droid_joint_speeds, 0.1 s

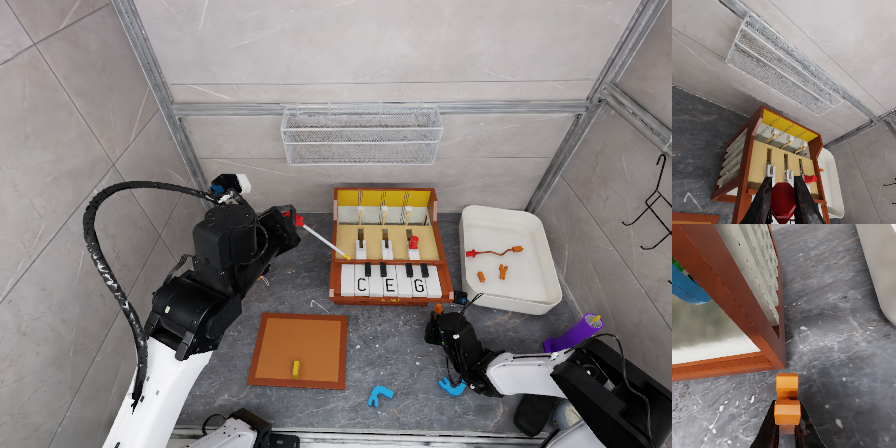R joints 39 94 26 33 25 34, 335 -127 45, 84 13 -52, 0 -97 -24, 12. L joints -21 61 92 -46 -9 -42, 292 222 468, 94 -20 -26, 0 -79 61, 17. Camera -102 92 877, 67 7 -73, 8 -100 -2

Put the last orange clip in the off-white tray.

[-0.44, -0.34, 0.17, -0.60, -0.43, -0.19, 1.00, 0.00, 0.00, 0.00, 0.00, 0.00, 0.00, 1.00]
